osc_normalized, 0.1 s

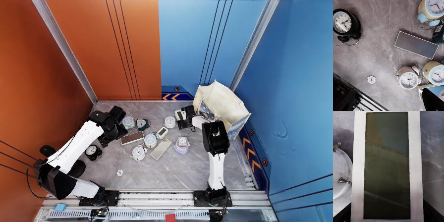R 491 -195 21, 47 16 -87, 31 -95 -1, 90. L 259 231 211, 20 17 -97, 64 -77 0, 94. Camera -120 -59 901, 65 0 -76, 0 -100 0

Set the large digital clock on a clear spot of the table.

[0.003, 0.001, 0.002, 0.004, -0.005, 0.008, -0.07, 0.000, 0.000, 0.000, 0.000, 0.000, 0.000, -1.00]
